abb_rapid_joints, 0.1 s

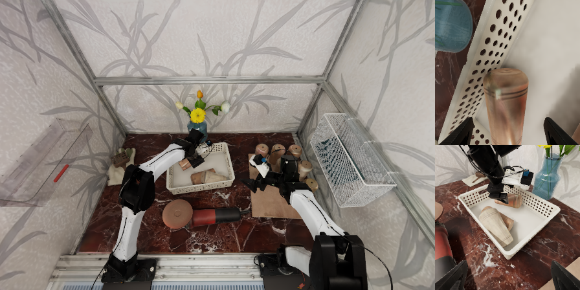R joints -2 71 41 -8 -51 -30, 320 -186 198, 52 76 -38, 82 -57 -2, 93. L joints -29 131 112 -46 -13 30, 495 70 91, 47 -1 -88, -74 -55 -39, 78. Camera -91 -45 878, 64 -1 -76, -4 -100 -1
T_ROB_R: MoveAbsJ [-2.0,70.6,40.5,-8.2,-51.3,-30.5], vmax, fine, tool0;
T_ROB_R: g_MoveTo 93.0;
T_ROB_L: MoveAbsJ [-29.2,131.5,112.1,-45.6,-13.5,29.8], vmax, fine, tool0;
T_ROB_L: g_MoveTo 77.8;

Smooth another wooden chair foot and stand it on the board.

T_ROB_R: MoveAbsJ [-2.0,70.6,40.5,-8.3,-51.3,-30.5], vmax, fine, tool0;
T_ROB_R: g_MoveTo 94.4;
T_ROB_L: MoveAbsJ [-28.7,133.0,112.9,-44.7,-13.3,30.3], vmax, fine, tool0;
T_ROB_L: g_MoveTo 76.7;
